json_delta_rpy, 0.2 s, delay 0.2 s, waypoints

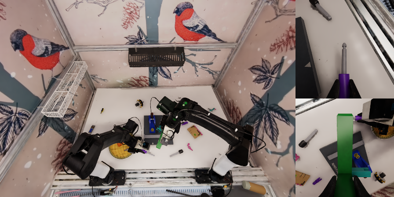R 199 -32 214, 3 22 -98, 38 90 22, 24. L 141 97 50, -24 -63 -74, -92 38 -3, 16. Camera -119 63 883, 64 0 -77, -2 -100 -1

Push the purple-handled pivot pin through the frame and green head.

{"right": {"position": {"x": 1.0, "y": -0.1, "z": -0.5}, "rotation": {"roll": 0.2, "pitch": -0.1, "yaw": -0.4}, "grip": 0.00}, "left": {"position": {"x": 16.0, "y": 27.0, "z": 11.7}, "rotation": {"roll": -2.4, "pitch": 1.1, "yaw": 5.9}, "grip": 0.00}}
